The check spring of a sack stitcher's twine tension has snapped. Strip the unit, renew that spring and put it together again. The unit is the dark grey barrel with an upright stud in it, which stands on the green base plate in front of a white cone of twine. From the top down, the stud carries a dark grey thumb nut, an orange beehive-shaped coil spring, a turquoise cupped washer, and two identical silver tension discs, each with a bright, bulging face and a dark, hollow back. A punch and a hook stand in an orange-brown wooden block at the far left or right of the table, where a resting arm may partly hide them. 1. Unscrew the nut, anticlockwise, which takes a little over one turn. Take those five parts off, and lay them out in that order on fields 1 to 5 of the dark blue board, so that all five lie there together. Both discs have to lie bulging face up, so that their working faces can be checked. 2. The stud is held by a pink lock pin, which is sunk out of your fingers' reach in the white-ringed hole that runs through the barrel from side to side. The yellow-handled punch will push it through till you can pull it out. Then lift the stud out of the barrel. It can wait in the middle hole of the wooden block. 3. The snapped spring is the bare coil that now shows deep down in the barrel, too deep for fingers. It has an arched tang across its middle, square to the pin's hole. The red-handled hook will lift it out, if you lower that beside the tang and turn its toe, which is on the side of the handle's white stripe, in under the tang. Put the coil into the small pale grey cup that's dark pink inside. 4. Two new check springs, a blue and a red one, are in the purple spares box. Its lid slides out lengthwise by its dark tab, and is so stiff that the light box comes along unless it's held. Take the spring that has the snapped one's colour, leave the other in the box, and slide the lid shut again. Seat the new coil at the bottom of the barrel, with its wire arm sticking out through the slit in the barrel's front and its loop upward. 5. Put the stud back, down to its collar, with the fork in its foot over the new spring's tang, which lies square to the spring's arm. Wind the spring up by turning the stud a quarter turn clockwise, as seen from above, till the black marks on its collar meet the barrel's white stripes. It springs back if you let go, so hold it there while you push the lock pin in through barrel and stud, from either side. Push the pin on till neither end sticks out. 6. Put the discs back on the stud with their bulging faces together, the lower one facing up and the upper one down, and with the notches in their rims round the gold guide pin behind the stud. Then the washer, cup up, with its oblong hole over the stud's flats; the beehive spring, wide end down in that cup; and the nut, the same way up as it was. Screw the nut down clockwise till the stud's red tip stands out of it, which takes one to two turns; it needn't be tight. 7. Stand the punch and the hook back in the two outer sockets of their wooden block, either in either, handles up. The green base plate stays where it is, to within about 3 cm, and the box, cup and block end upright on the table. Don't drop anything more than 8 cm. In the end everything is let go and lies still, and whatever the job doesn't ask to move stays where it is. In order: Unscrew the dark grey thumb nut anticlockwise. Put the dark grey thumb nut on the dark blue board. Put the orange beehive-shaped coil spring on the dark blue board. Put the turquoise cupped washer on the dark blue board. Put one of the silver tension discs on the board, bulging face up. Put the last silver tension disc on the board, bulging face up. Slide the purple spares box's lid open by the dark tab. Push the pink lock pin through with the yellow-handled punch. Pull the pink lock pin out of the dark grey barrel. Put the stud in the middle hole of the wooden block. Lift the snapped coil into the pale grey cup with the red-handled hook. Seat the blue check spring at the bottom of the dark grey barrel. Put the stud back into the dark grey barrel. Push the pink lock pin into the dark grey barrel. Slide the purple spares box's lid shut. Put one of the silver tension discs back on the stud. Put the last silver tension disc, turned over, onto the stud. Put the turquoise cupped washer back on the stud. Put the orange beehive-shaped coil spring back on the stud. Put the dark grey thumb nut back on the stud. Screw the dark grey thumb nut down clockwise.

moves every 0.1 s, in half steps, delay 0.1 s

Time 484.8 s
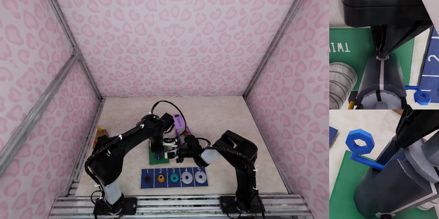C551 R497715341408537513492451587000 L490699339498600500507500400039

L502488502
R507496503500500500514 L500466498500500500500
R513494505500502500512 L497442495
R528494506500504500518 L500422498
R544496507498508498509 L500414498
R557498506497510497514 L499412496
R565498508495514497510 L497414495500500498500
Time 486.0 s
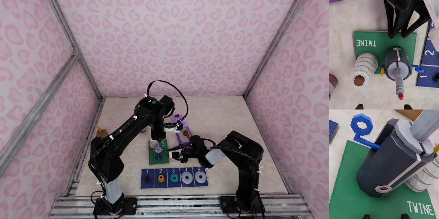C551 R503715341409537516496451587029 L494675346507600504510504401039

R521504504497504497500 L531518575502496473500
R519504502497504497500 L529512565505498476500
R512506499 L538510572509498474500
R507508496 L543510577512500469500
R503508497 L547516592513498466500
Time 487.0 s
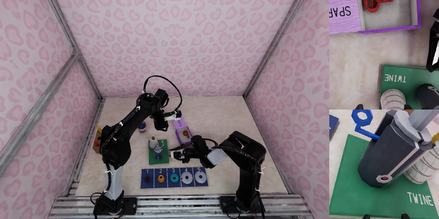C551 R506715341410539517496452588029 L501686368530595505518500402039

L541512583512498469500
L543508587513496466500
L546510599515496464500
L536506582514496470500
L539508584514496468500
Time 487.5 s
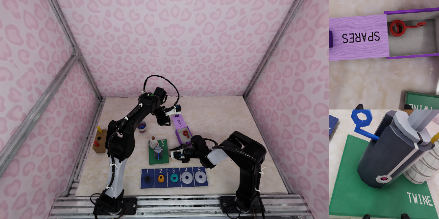C551 R506715342409539518496452588029 L507693383545589509522499402039

L541504583513494466500
L542504591513494466500
L537506584512494469500
L530502573511496473500
L528496562511496475500
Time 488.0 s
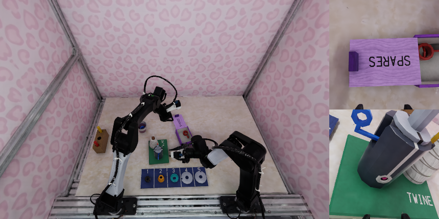C551 R506715342409539518496452588029 L512698393556582513525499403039

L526490554511498477500
L523488548510498479500
L520490545511498483500
L515490542509498486500
L512492538509498486500
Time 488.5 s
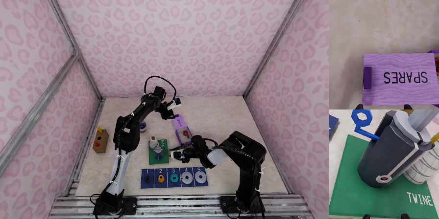C551 R506715342409539518496452588029 L515700399562577516526498404039

L512492538509498486500
L512494538507498486500
L512492534508498488500
L508490529508498490500
L505488522509500492500
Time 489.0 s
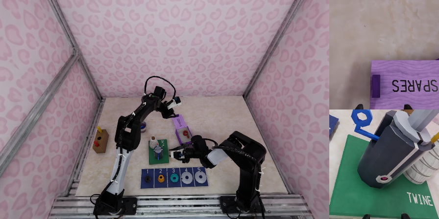C551 R506715342409539518496452588029 L516701403565574517528498404039

L505488522507500492500
L504488520507500492500
L504488520507500492500
L503492516505500495500
L503494512
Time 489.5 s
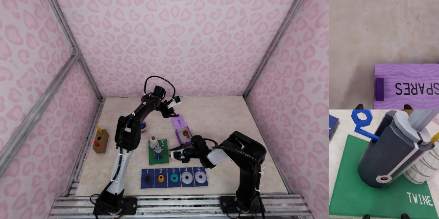C551 R506715342409539518496452588029 L516699405567572518528499404039

L503498505
hold
hold
hold
hold
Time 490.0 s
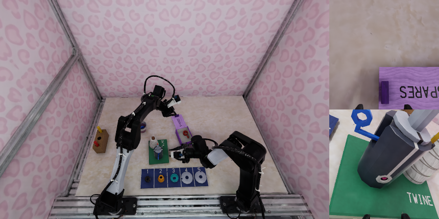C551 R506715342409539518496452588029 L517699405568571519528500404039

R508474509495514503512
R517448513489526504512
R523440520483538508518
R526450525477546507512
R532488526468550505518
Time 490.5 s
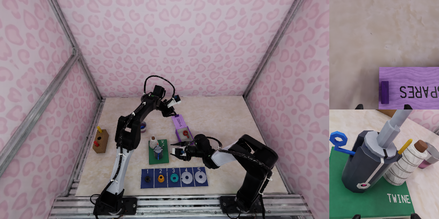C551 R509703345411533531512452587052 L517699405568571519528500404039

R534512523464550502512
R533518521464550504518
R531514522466550505512
R530508524471552506518
R530506524471552508512
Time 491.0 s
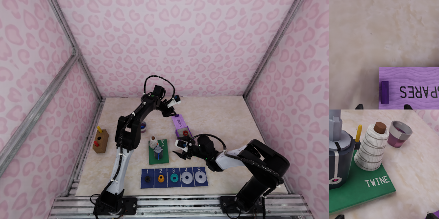C551 R515703349421537549537465586078 L517699405568571519528500404039

R532506524471552508511
R536508523471554506506
R536510525471554506500
R536510525473554506500
R537510527473554508500
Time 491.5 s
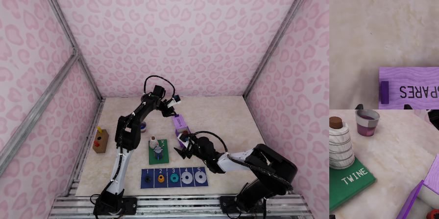C551 R522702354438542566565480573091 L517699405568571519528500404039

R533504530475554507500
R531498530475554509500
R531496530478554511500
R533504528477554509500
R534512523477552509500
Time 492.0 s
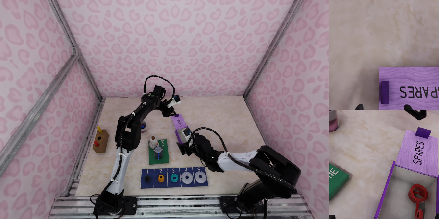C551 R528702359458549577585492551091 L517699405568571519528500404039

R524512515483540506500
R519520512484534503500
R514524509486528503500
R511524512488524503500
R506524509490520500500
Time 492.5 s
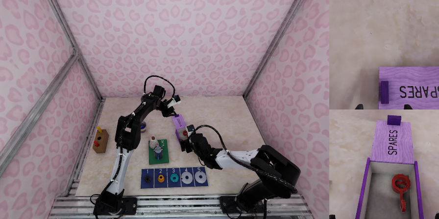C551 R533704361472554579594499534091 L517699405568571519528500404039

R502524508492514500500
R499522506494512499500
R497524505496508499500
R497524505498506498500
R495520503
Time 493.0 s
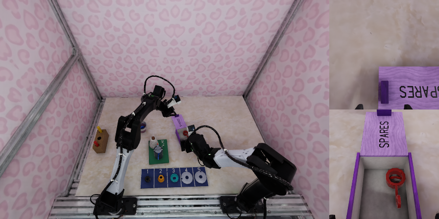C551 R534707362476556579596500529091 L517699405568571519528500404039

R493512506
R493508504
R495508503
R495508503
R495510503
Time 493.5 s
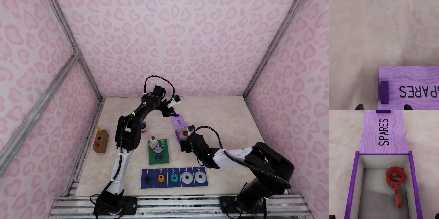C551 R534708362477557579596500528091 L517699405567571519528499404039

R494508501
R495500503
R495494503
R495492505
R497494503
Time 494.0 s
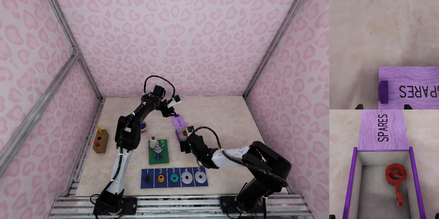C551 R534709362478557579596499527091 L517699405567571519528499404039

hold
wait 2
R500506500 L511512504
R500510502 L522526506502498500500
R500514502 L524536509
R500516502 L523540511
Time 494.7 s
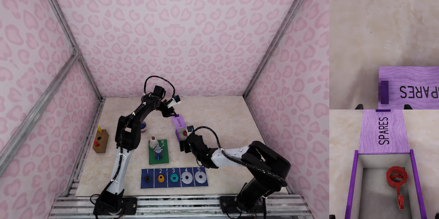C551 R533710363478557579596500527091 L517701405567572519528499404039

R500512502 L521528512
R502516502 L515524513
R502520502500500502500 L513518514
R502522502 L511516512
R506524499 L512518510
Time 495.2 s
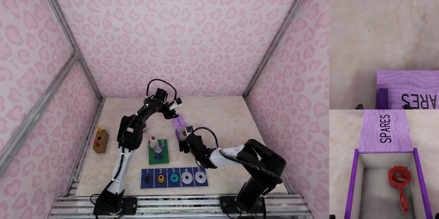C551 R532712363477556580596500527091 L520706406567572519529499404039

R509524496 L512518508
R511526494 L512518508
R512530491495500497500 L510520506
R512530491495500497500 L510516508
R512524491 L508512509
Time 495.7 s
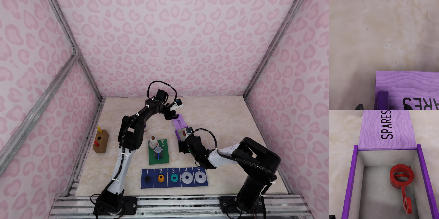C551 R532714364477555580596501527091 L520709406567572519529499404039

R513518493 L508508509
R512516491 L508506509
R512516491 L508504509
R512516491 L507504505
R512516491 L505502503
